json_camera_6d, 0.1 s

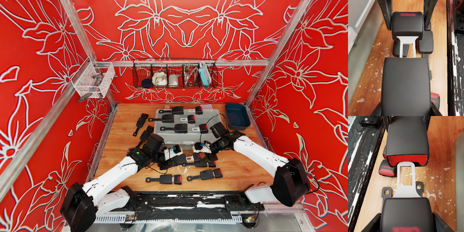R 136 226 773, -69 57 45, -17 -73 66, 53. L 7 239 756, 74 32 58, 18 74 -65, 48. Camera 887, 0 -65 -76
{"right": {"position": [0.136, 0.226, 0.773], "rotation": [-0.702, -0.382, -0.602, -0.170, -0.731, 0.661], "gripper": 0.053}, "left": {"position": [0.007, 0.239, 0.756], "rotation": [0.641, -0.588, -0.493, 0.183, 0.741, -0.646], "gripper": 0.048}}

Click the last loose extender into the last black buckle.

{"right": {"position": [0.132, 0.226, 0.776], "rotation": [-0.708, -0.364, -0.604, -0.170, -0.743, 0.647], "gripper": 0.012}, "left": {"position": [0.008, 0.237, 0.755], "rotation": [0.637, -0.588, -0.499, 0.185, 0.744, -0.642], "gripper": 0.004}}
